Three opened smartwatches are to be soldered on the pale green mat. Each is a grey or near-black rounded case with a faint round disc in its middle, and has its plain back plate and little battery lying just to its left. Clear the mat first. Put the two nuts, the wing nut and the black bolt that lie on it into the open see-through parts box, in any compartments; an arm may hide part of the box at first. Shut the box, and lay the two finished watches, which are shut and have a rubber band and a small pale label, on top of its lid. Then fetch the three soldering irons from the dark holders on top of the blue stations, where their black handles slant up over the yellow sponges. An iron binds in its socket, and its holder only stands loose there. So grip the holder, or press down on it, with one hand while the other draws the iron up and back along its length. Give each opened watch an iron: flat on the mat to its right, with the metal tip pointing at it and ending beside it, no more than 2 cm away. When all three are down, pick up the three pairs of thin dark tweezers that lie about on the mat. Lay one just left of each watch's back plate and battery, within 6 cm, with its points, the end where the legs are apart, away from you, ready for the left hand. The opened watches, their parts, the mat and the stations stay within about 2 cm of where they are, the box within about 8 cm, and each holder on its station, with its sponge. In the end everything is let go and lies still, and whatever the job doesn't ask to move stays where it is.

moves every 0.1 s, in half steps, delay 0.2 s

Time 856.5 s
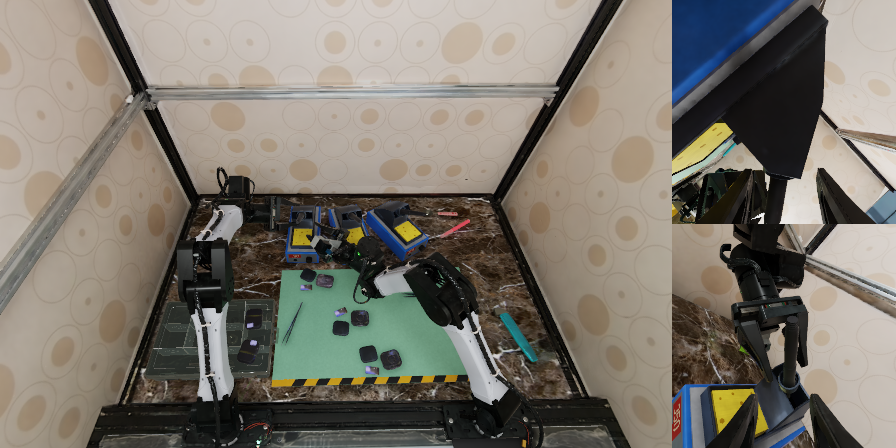C551 R482687397419486557550433554039 L470690414587538531503433574049

R500490500
R500494500
R500496500
R500496500
R500496500
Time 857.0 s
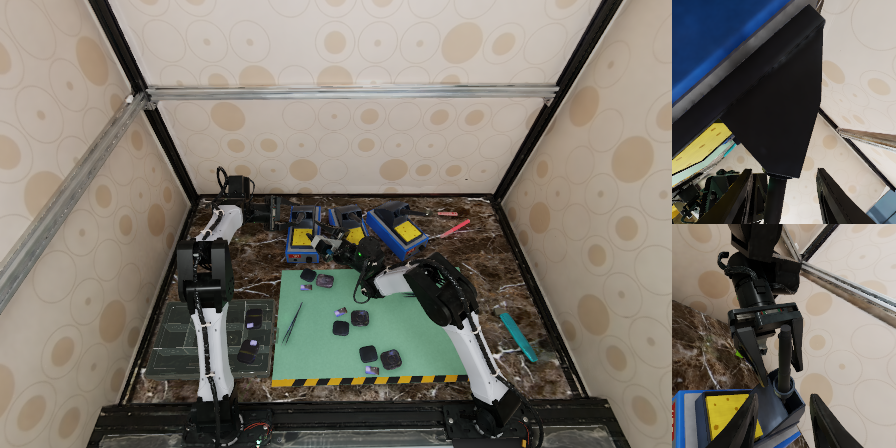C551 R482685397419484557551432553039 L470690414587538531503432574049

R501496503
R500496500
R499496502
hold
R501496503
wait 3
R485500507495500496500 L500508506502500501500
R471502515493500495500 L501520513504498501500
R458492521 L501530515
R446492518496498499500 L501542515500500500500
R448508513 L500544511
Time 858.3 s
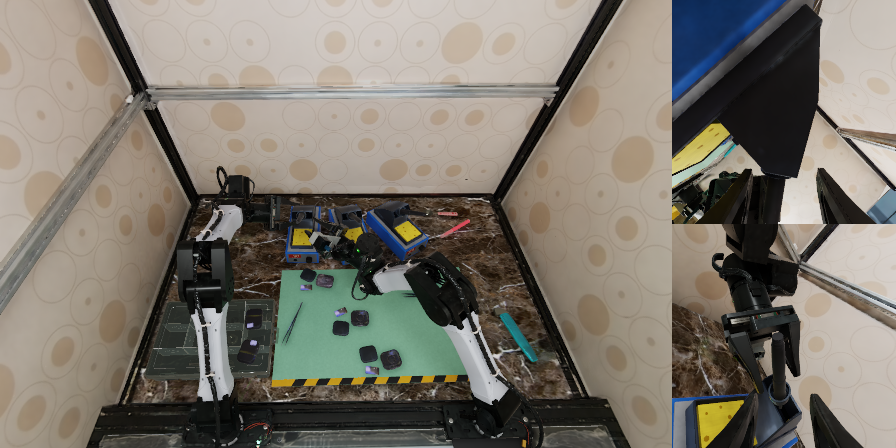C551 R480682399419483557551432553039 L470690414587537531504431572049

R454530509493498495500 L501540509
R469560508490500492500 L500524506
R480576508487502489500 L500510504
R487576506487502489500 L500508504
R486574503487500489500 L500510504
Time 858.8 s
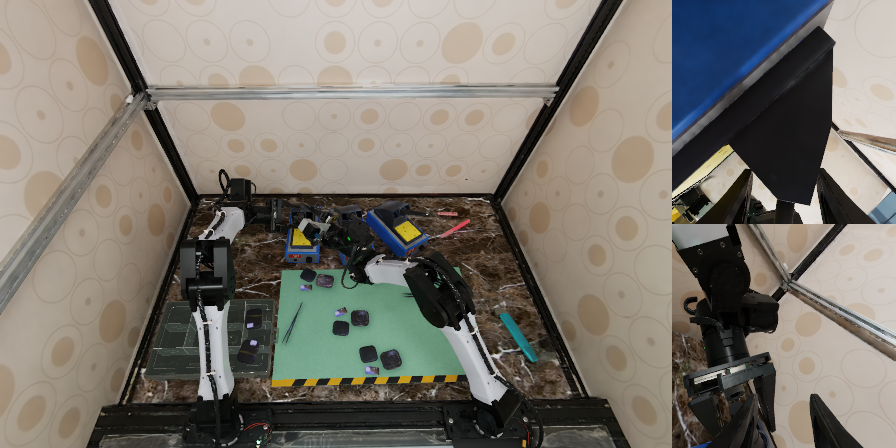C551 R473671401419477554553432550039 L470694415587538531504432573049

R487574501489500490500 L500510504
R487572501489500490500 L500510504
R487570500489500490500 L501508503
R488566498489500490500 L502504501
R488564498487498489500
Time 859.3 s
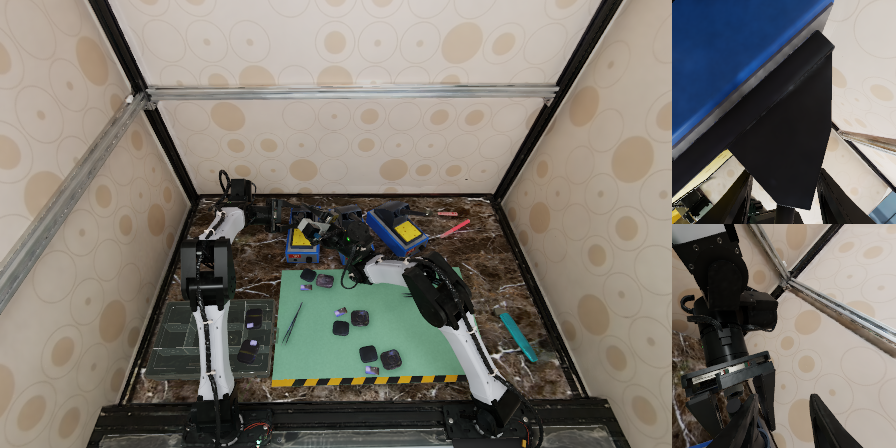C551 R473672402420477555554432549038 L470695416587538531504432573049

R488558498487498489500
R488560498487496489500
R489558496487496489500
R491556497487496489500
R491552497487496489500
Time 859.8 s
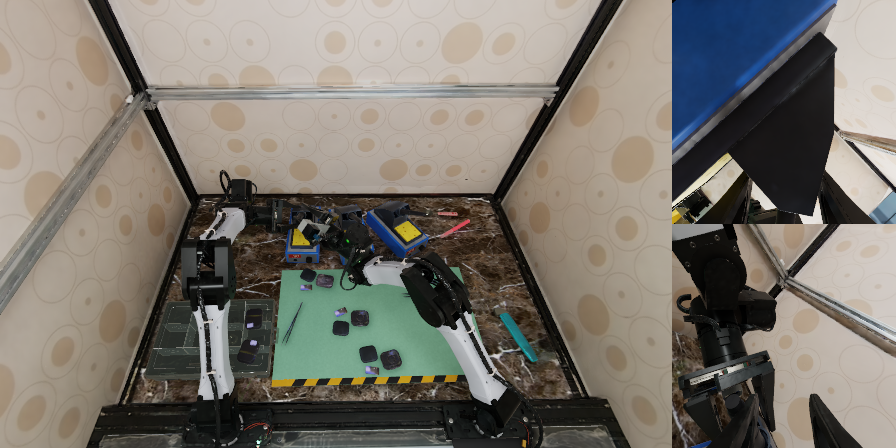C551 R473673402421475556556432548038 L471695416587537531504432573049

R491552497487496489500
R491552497487496489500
R492550497487498489500
R491550497487496489500
R492550497487496489500
R491550497487496489500
R492550497487496489500
R492550497487496489500
R492550497487496489500
R492548497487498489500
R492550497487498489500
R491550497487496489500
R500500500500500500500
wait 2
R498504499
R504498500
R511492498502498501500
R521492495
R529490490
R536494483
R536488477
R534486472
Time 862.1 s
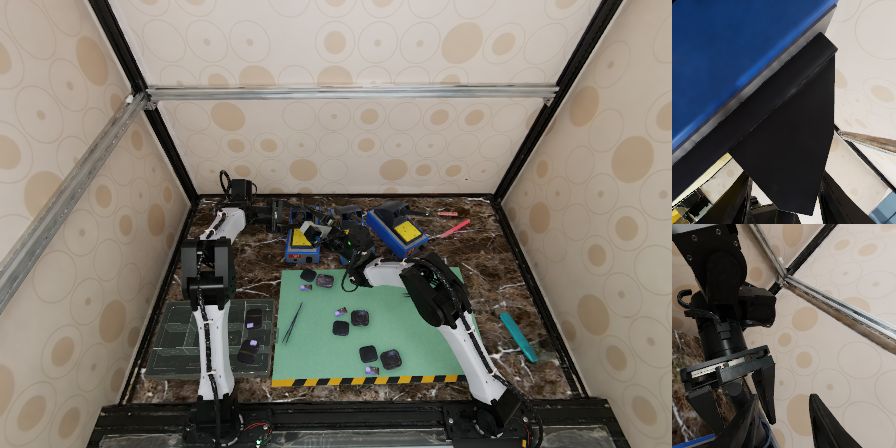C551 R475675402422476557556432548038 L471695416587537531503432573049

R538444473512498509500
R536398483523502519514
R533380493526502522514
R523370500530502524508
R516368504531502524500
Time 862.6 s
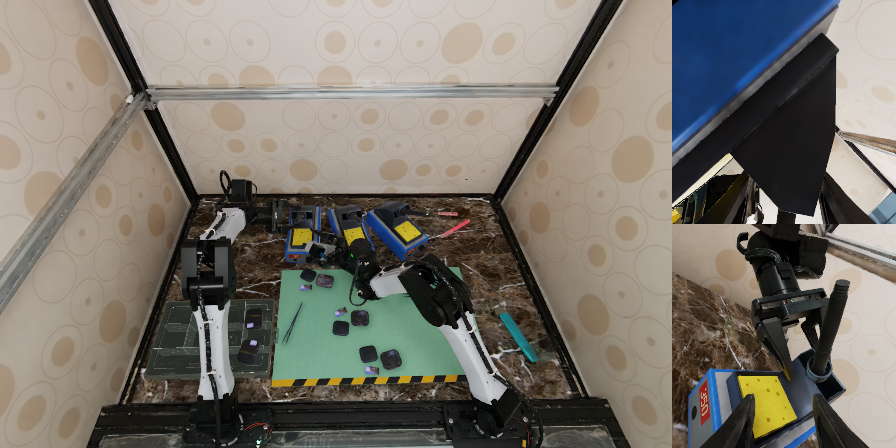C551 R478698397418498557544434561047 L471695416587538531503432573049

R512368507531502524500
R512374507530502524500
R512372507529502526500
R512368507531502526500
R512366507533502527500
